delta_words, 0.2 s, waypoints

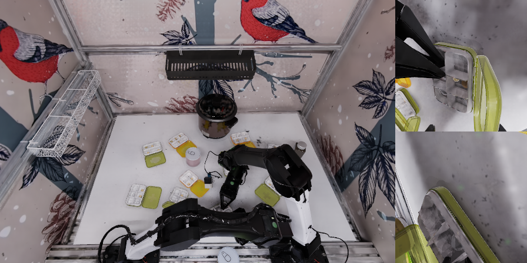R 104 848 311, -33 69 -65, 30 73 62, 10. L 122 796 235, -27 85 45, 42 53 -74, 45. Camera 872, 0 76 65, 100 1 0

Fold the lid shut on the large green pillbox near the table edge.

R right 6 down 4 near 1 ccw 1 tipright 2 open 1 L right 15 down 9 near 27 tipnear 3 tipright 2 close 1
